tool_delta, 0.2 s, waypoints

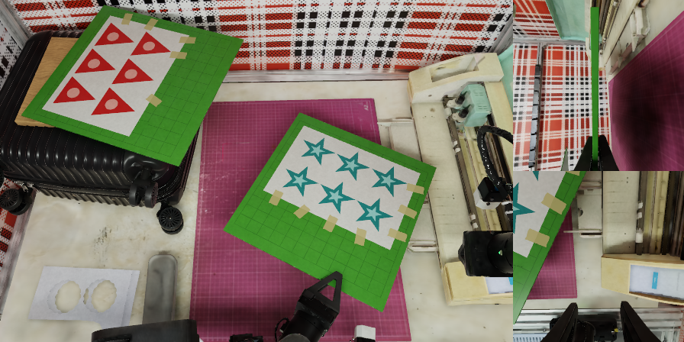R 343 694 196, 0 97 25, 100 0 -1, 43. L 116 776 176, 57 11 81, -4 99 -10, 3. Camera 902, -3 89 46, 100 4 0

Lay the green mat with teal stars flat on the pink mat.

R500500500500500500499 L491519500495452498497
